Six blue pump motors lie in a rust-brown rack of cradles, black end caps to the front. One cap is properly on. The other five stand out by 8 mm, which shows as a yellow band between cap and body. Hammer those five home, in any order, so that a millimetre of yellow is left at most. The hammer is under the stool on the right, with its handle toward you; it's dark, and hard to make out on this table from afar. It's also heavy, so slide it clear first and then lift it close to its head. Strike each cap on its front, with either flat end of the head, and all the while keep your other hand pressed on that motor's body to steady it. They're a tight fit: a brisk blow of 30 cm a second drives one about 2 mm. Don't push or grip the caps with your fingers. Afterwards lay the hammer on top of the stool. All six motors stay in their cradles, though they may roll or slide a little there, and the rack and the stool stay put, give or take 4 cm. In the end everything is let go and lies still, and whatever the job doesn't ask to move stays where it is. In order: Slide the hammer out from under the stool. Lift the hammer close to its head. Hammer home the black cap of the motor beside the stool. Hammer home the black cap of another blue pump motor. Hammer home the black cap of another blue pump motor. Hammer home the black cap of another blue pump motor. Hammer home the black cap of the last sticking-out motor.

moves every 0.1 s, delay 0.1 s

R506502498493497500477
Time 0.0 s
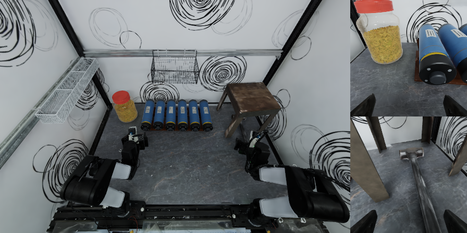C550 R608680361514539591598506482093 L446673366490524597599503509093

R512504497486495500477
R511500499489495499488
R507497500489493499500
R504503497486492500500
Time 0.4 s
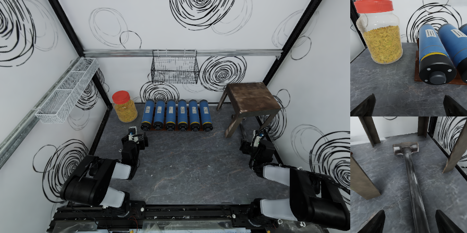C550 R613681360514548587598504482071 L446673366490524597599503509093

R505503497485492500500
R504499499490494500500
R501499498492493500500
R502500497491493500500
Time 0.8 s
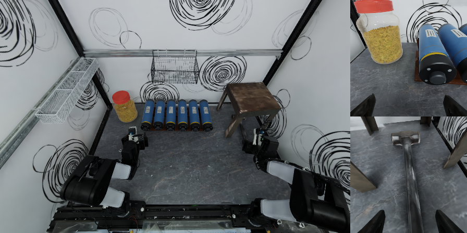C550 R615683359509559580599502487071 L446673366490524597599503509093

R505497499491494500500
R506495501491494499500
R503498500492494500500
R500501498494496500500
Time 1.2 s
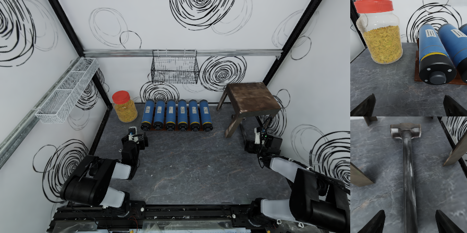C550 R617683359507565576600500491071 L446673366490524597599503509093

R498502498496497501500
R497501500498498501500
R498498502
R499497503
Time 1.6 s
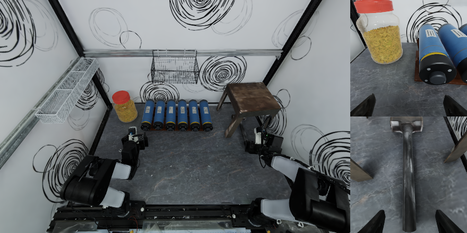C550 R617684357505569572600500493071 L446673366490524597599503509093

R500496503
R500496503
R500498502
hold
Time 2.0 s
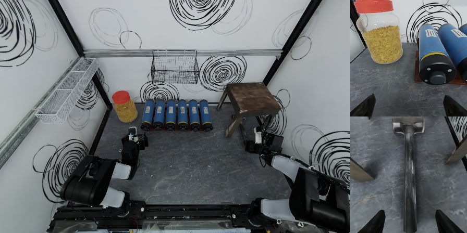C550 R617683358504569573600500494071 L446673366490524597599503509093

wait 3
R501508504494500500500
R502516507488499501500
R502523509483499501500
R502527505481500501500
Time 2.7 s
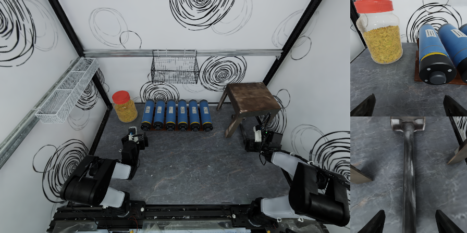C550 R618685361503573569600501495071 L446673366490524597599503509093

R499529502479500501500
R499531500478500500500
R499526497483500500480
R499522492488500499480
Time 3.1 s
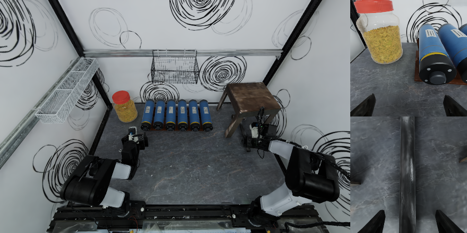C550 R619692365501583555600502495066 L446673366490524597599503509093

R498515489493500499460
R499509492496500499460
R498507493497500499463
R499507493497501498476
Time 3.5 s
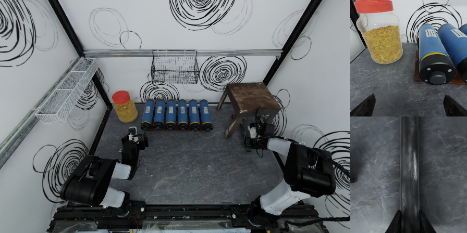C550 R618695365500586551600502496025 L446673366490524597599503509093

R500507493497501498476
R499507493497501498476
R498507479497501498490
R497506464497501499490
R496506450496500499490
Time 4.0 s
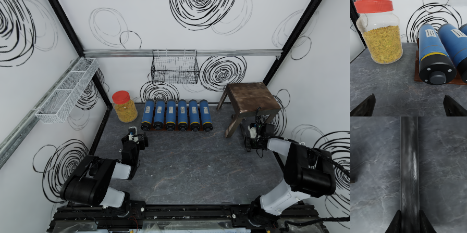C550 R618695364501585552600502496025 L446673366490524597599503509093

R494505441494500499490
R495505439494500500490
R494505440494500500490
R494505441495500500490
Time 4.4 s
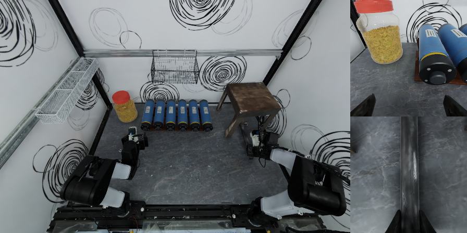C550 R618695350502585552600500495025 L446673366490524597599503509093

R493504443495499501490
R493504444496499501490
R492504444496499501490
R491504445496499501490
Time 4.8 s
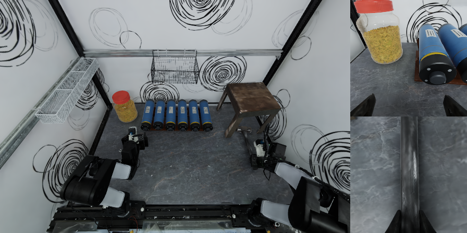C550 R618695335503586551600499495025 L446673366490524597599503509093

R490503446496499502490
R490503448497498502490
R489504448497498502490
R489505463497497502490
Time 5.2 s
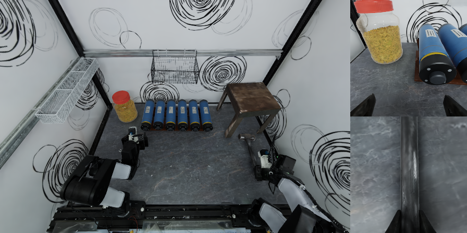C550 R618694320505586550600498493025 L446673366490524597599503509093

R489505479497497503490
R490505491498496503536
R491504495499497502536
R491504495499497503529
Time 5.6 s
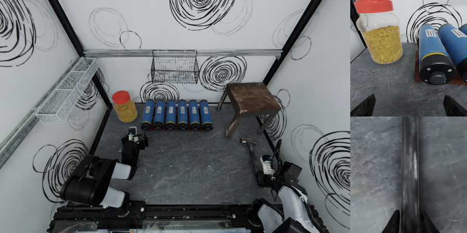C550 R617694314505587550600498493044 L446673366490524597599503509093

R492504496499498503500
R494504496
R496503497
R497502498
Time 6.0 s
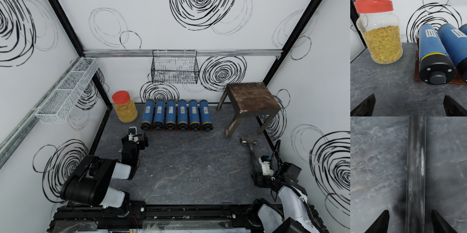C550 R616695313502587549600500496059 L446673366490524597599503509093

R501486515502500500500
R503470531504501499500
R506463543506501499500
R511462548508504498500
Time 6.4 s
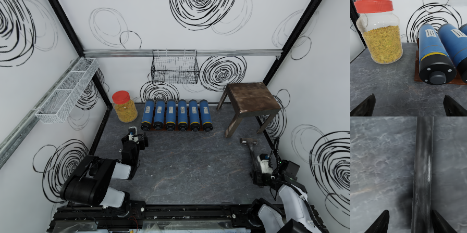C550 R614691317499587550600501499059 L446673366490524597599503509093

R513476545508506498500
R513485544509506497500
R514489547511505496500
R516488551513505495500
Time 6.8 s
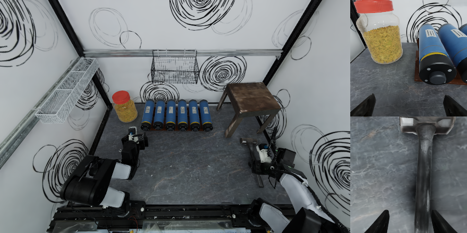C550 R613687328497585553600504499059 L446673366490524597599503509093

R516486552515505495500
R517484549515505495500
R516483544514505495500
R514483535512504495500
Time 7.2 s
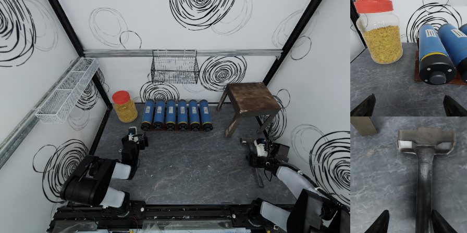C550 R614689338498581558600504498059 L446673366490524597599503509093

R513484531511504495500
R512486528509503495500
R511487527508503496500
R510487526508503496500
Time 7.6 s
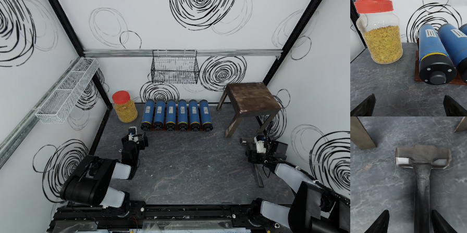C550 R615688344499578563600503498059 L446673366490524597599503509093

R510487525508503496500
R510487524508503496500
R510488524508503496500
R510487522507503496500
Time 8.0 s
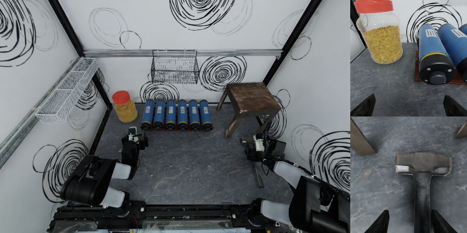C550 R615689347499576565600503498059 L446673366490524597599503509093

R509487519506503496500
R509487516506503497500
R509487514506503497500
R509488513505503497500
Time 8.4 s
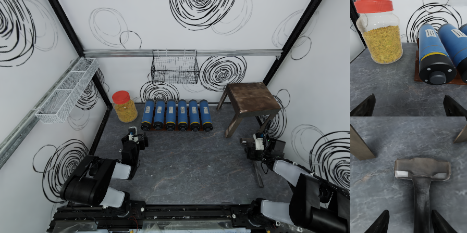C550 R616688349500575566600502498059 L446673366490524597599503509093

R508489513505503497500
R507491511504503497500
R505494508503502498500
R502497504
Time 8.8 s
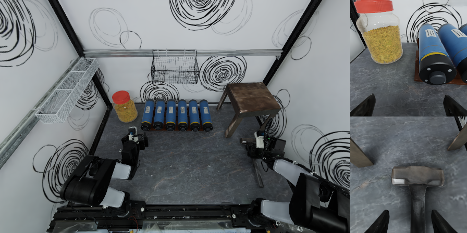C550 R617686352503572569600500496059 L446673366490524597599503509093

R501499501
hold
hold
hold
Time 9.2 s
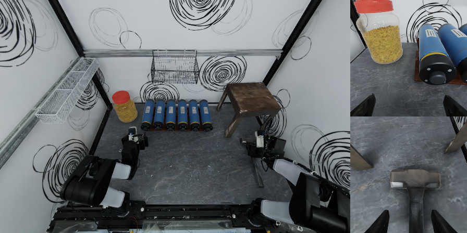C550 R618685352504572570600500495059 L446673366490524597599503509093

R504505500 L504486498499503500500
R508509501 L509471497499505501500
R512513502499500500500 L513458496499507501500
R510510501 L512468500498506501500
R506511506 L518481500492509502460
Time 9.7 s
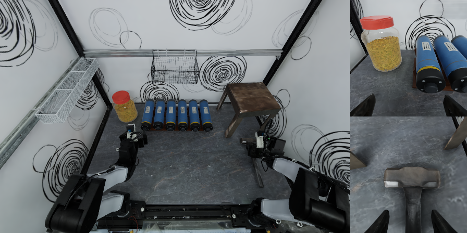C550 R620689352505573568600500493059 L448661365493519598600502507093

R502512511 L523489500489511504460
R501516513 L527481500490512504460
R501514509502499500491 L534482504494512503460
R500509507503499500491 L538491508494513503460
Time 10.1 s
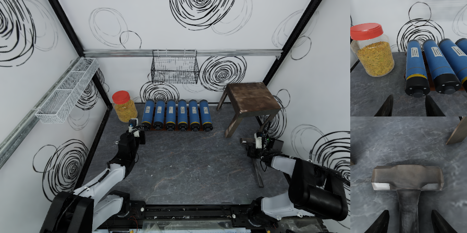C550 R621694354505574567600500493058 L454654366501524597600503498035

R500505505503499499484 L542503511493513503475
R499507502502499500489 L542504514494512503494
R497508498501499501460 L543498515496512502500
R497507496500499501460 L544493516498512502500
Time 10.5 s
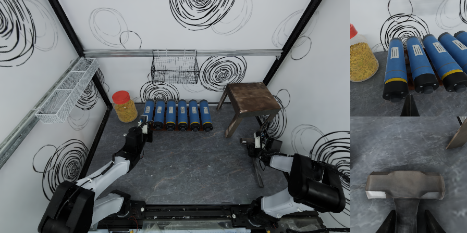C550 R622695357504572570600500494033 L467656369513532594599505484000

R499507495499500500476 L543492516499512501500
R500507494499500500476 L544493516499512501500
R500507494499500500476 L544494516498512501500
R500507494 L545494516498512501500
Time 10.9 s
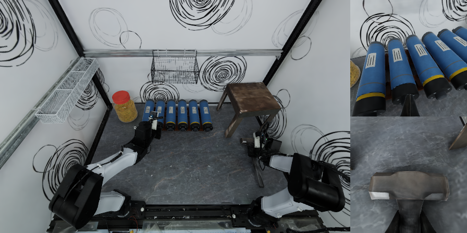C550 R621695357504571570600501494025 L480656374524536590596505473000

R500492492495497500490 L540493514499511501500
R499478489491494500490 L535495511499510501500
R498464487488492500490 L531496510499509501500
R497464489491493500490 L523496508499507501500
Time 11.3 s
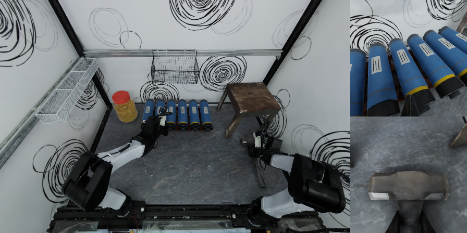C550 R621695355502575566600501496025 L491656379532538586593505463000

R491454492495487498490 L528496510499509501500
R486444498498482496490 L535496511499510501500
R488445504503484496490 L530496510499509501500
R482447510508480495490 L534497509499510501500
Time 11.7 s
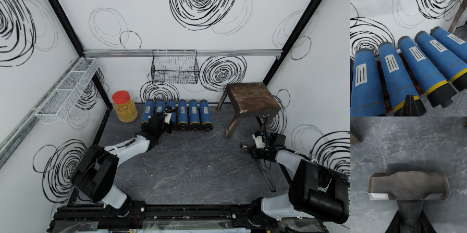C550 R619692347496587548600502504025 L499656382538540583590505456000

R476448517514476493490 L535497510498511501500
R469448521516472492490 L543497514498512501500
R465447522517469492490 L547498513497513501500
R465448522518469493490 L547500512497513502500
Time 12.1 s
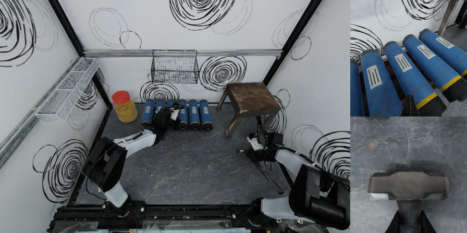C550 R612691341490591539597500524025 L510656386546542578585504448000

R466447523519469494490 L546501512497514502500
R465447525520470495490 L545502512496514502500
R463447527519469496490 L545502511496514502500
R461447529519469497490 L545503510496514502500
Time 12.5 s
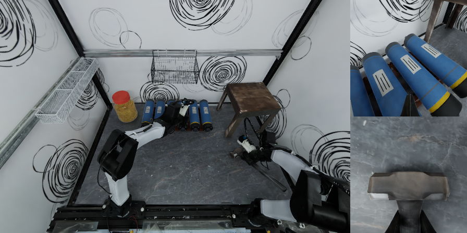C550 R602690338484593533587497550025 L523655392554545571578503438000

R461447530519470498490 L546504509496514503500
R461449532518470498490 L546505509496514503500
R460451531517471499490 L545506509495514503500
R460455532515471499490 L544507508495514503500
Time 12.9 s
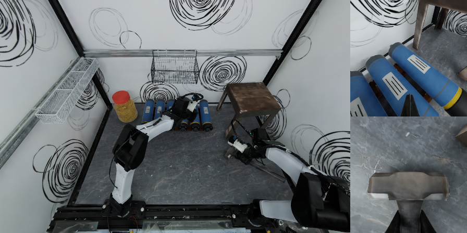C550 R591687339480594528569493572025 L537655398562547563570502429000

R460459532513471499490 L543508507495514503500
R460462531512472499490 L540514505494514504500
R460462530511472500490 L537521503493513505500
R470462527512480502490 L524521499494510505500
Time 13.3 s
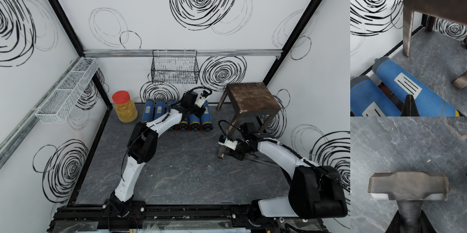C550 R581685342477595521545491589025 L550655403568549554562501421000

R471462525512481502490 L513527495494507506500
R472463523511482503490 L506527493494505506500
R471463522510482503490 L506523496496504505500
R474464521510486504490 L507516498498503503500
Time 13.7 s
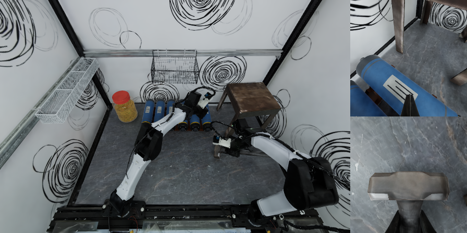C550 R575684345477596517528490595025 L554661403569555547557499418000

R477464519510488505490 L506515497498503502500
R479464517510490505490 L505513497498503502500
R479465517509490505490 L505512498499502502500
R478465517509490505490 L505513498499502502500
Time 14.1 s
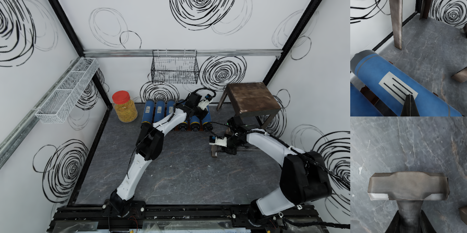C550 R571683346477596514518490598025 L554665403567558546557499418000

R478465517509490506490 L505513499
R479465517509490506490 L505515499499502502500
R480465516509491506490 L505517499498502502500
R482465514509493506490 L505517499498502502500
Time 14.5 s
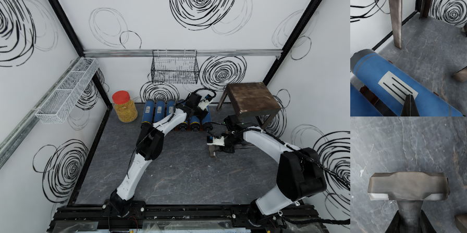C550 R568683347477597511510491599025 L554665403567558546557499418000

R485465513509495506490 L505517498498502502500
R487465512509496507490 L504517497498502502500
R488466513509497507490 L504517497498502502500
R487466513509497507490 L504517497498502502500
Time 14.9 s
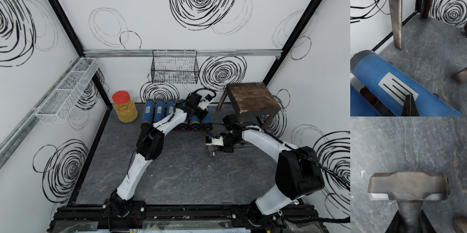C550 R567683348477597511507491599025 L554665403568558546557499418000

R487466513509498507490 L504517497498502503500
R488468513509498507490 L504517498498502502500
R489473510508498507490 L503517497498502502500
R491479505506498506490 L501517496497501503500
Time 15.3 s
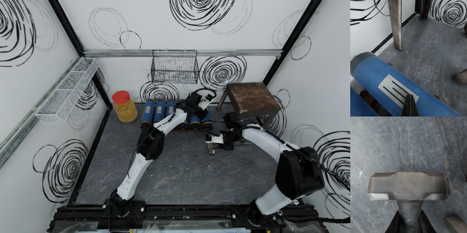C550 R566679350476596514506487599025 L555665404568557546556500417000

R493485501504499505490 L500517495496501503500
R496491501502499503490 L499516495496500503500
R498496501 L499516495496500503500
R499499502 L498516495496500503500
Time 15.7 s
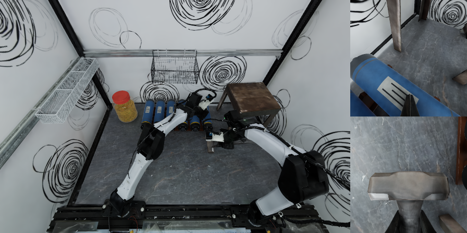C550 R564675350471594516505484599025 L555665404569556546555501417000

R500500502 L498516495496500503500
R500500502 L498516495496500503500
R500500502 L498515496496500503500
R500501502 L498515495496500503500
R500501502 L498515496496500503500
R500501502 L498515496496500503500
R500501502 L499515495496500503500
R500501502 L499515496496500503500
L499514496496500503500
L499514496496500503500
L498514496496500503500
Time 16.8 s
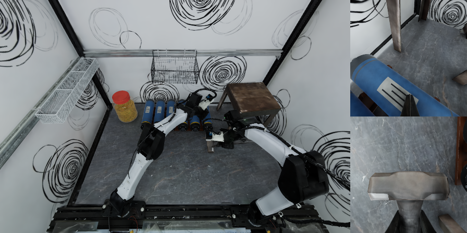C550 R564674350471594517505484599025 L556665404569556546555501417000

L498514496496500503500
L498514496496500503500
L497514496496500503500
L497514496496500503500
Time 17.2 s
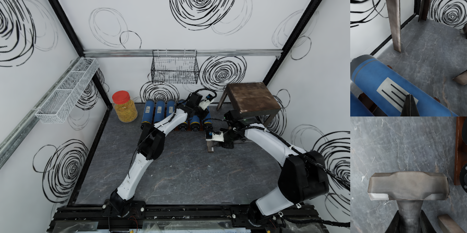C550 R564674351471594517505484599025 L556665404569556546555501416000

L497514496496500503500
R500502515 L497514496496500503500
R499502530 L497514496496500503500
R498503542 L497514496496500503500
R499505546 L497514496496500503500
R501506515 L497514496496500503500
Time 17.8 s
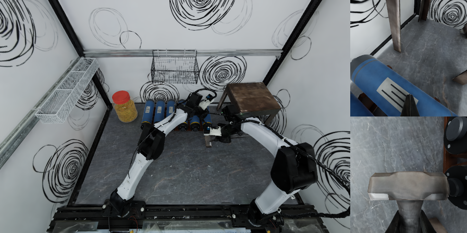C550 R562674360470594517504483598025 L556665404569556546555501416000

R502505490 L497514496496500503500
R503502475502502499490 L497514496496500503500
R503501461502502499490 L497514496496500503500
R505496479 L497514496496500503500
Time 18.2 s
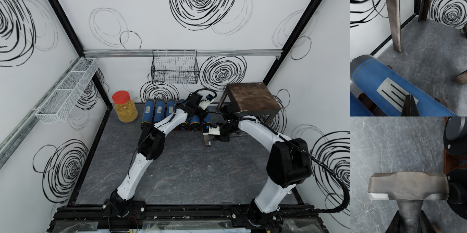C550 R561677360470594516504485599025 L556665404569556546555501416000

R504494505 L497514496496500503500
R504497533501503499490 L497514496496500503500
R504499546502502499490 L497514496496500503500
R506505519 L497514496496500503500
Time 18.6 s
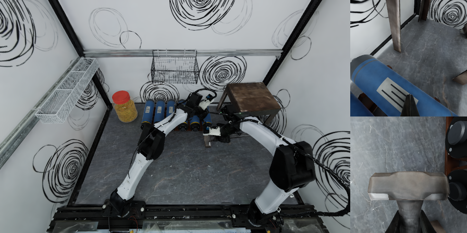C550 R560674361469594516503484599025 L556665404569556546555501416000

R506507489 L497514496496500503500
R507504474503503498490 L497514496496500503500
R506501460502503498490 L497514496496500503500
R508495480501503498490 L497514496496500503500
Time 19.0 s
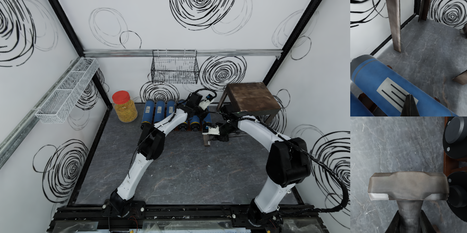C550 R561677360469594515504485599025 L556665404569556546555501416000

R505493507501502498490 L497514496496500503500
R504496534502502498490 L497514496496500503500
R505500546501502498490 L497514496496500503500
R506505518 L497514496496500503500
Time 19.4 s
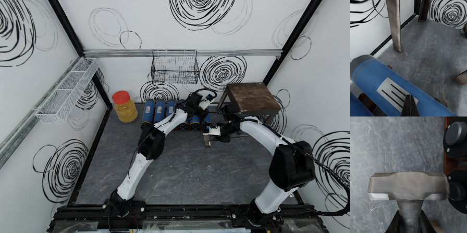C550 R560674361469594516503484599025 L556665404569556546555501416000

R507508488500502498490 L497514496496500503500
R508505474503503498490 L497514496496500503500
R507502460502503498490 L497514496496500503500
R508495481501503498490 L497514496496500503500
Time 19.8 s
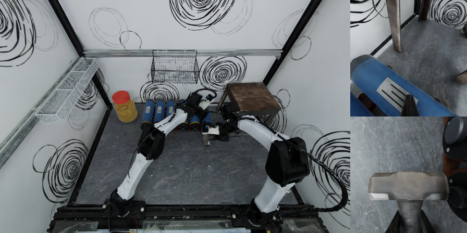C550 R561677360469594515503485599025 L556665404569556546555501416000

R506493508502503498490 L497514496496500503500
R504495534502503498490 L497514496496500503500
R505499546502502498490 L497514496496500503500
R507505533500502498490 L497514496496500503500
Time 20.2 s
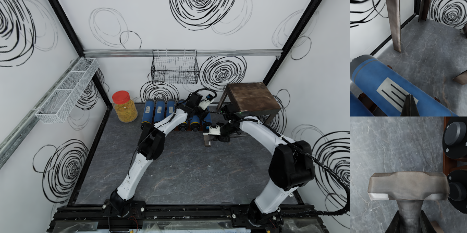C550 R560674362469594516503484599025 L556665404569556546555501416000

R508508506500502498490 L497514496496500503500
R509504495504503498490 L497514496496500503500
R508502488505504498490 L497514496496500503500
R508499482504504498490 L497514496496500503500
